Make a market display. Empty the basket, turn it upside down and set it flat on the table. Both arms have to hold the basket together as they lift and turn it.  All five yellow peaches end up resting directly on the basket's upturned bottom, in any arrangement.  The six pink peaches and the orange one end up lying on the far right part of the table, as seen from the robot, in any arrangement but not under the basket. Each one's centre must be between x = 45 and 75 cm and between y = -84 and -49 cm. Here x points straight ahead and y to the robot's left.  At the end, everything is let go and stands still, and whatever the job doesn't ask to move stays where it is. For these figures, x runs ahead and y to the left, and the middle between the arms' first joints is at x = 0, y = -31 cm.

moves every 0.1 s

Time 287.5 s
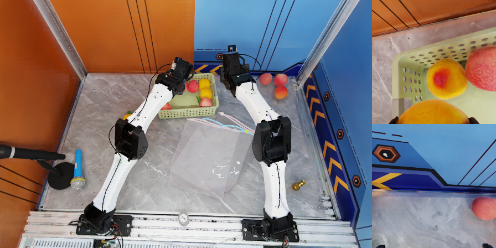C560 R550691430527556578595471489076 L476703423477570568594534498054

R465511474491494488500 L463438511513491495500
R465510474491495488500 L453446513511491495500
R465509474491495488500 L447453513508492495500
R466508475491495488500 L442460512506492496500
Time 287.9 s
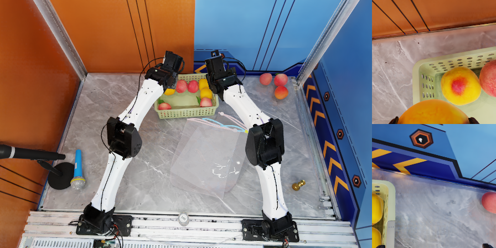C560 R536691423526559576592461498076 L468698426481571567597526500054

R466507476492495489500 L439463513506493496500
R467510477492495488500 L439468512507494497500
R467517476490495487500 L439471512507495497500
R479522483491497489500 L454466512510495498500
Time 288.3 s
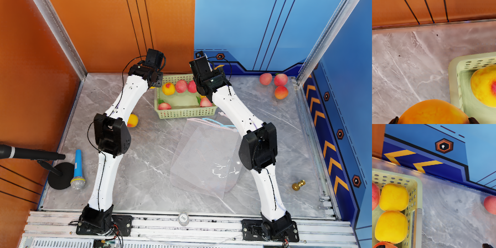C560 R524686417525559577589456505076 L455701427483576562598521501054

R479532486490497489500 L455462516512496498500
R479542486488496487500 L453463515513496498500
R473544486488496486500 L445466515512495497500
R479541488489497488500 L453463514513495499500
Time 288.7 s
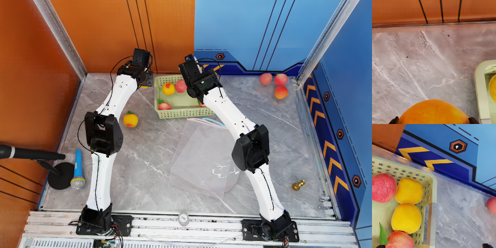C560 R514686413524560576586450512076 L444703430489578562599513501054

R480544490489496488500 L448462517513494499500
R485549494489496487500 L448464516513495498500
R486553497489495486500 L443466516512495498500
R491550498490497487500 L452466513511495500500
